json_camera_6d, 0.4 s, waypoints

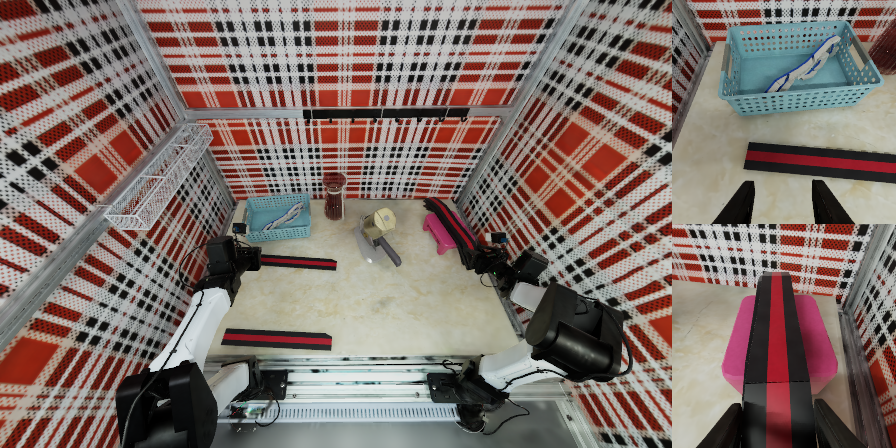R 499 92 799, -20 -47 86, 98 -16 14, 49. L -284 89 747, 0 -25 97, 100 -1 -1, 40. Camera 798, 0 -64 -77
{"right": {"position": [0.499, 0.092, 0.799], "rotation": [-0.074, -0.865, -0.496, 0.977, -0.162, 0.138], "gripper": 0.049}, "left": {"position": [-0.284, 0.089, 0.747], "rotation": [-0.011, -0.968, -0.250, 1.000, -0.010, -0.005], "gripper": 0.040}}

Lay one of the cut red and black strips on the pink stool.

{"right": {"position": [0.498, 0.095, 0.802], "rotation": [-0.068, -0.869, -0.490, 0.976, -0.161, 0.149], "gripper": 0.036}, "left": {"position": [-0.284, 0.089, 0.747], "rotation": [-0.011, -0.968, -0.252, 1.000, -0.010, -0.005], "gripper": 0.040}}
